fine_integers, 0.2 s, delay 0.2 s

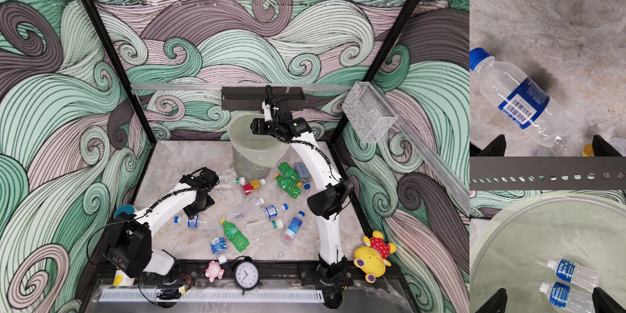R 524 -55 325, 72 35 -60, 25 -94 -24, 75. L 229 211 107, 13 14 -98, 64 -77 -2, 75. Camera -129 54 890, 65 0 -76, 0 -100 0
52423,-5511,32470,-25408,-1844,-11830,7505,22871,21113,10729,-28606,-10335,-2671,7457

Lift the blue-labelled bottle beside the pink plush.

52597,-5419,32326,-25394,-1804,-11879,7626,17263,17318,11330,-29154,-8170,-4378,7965
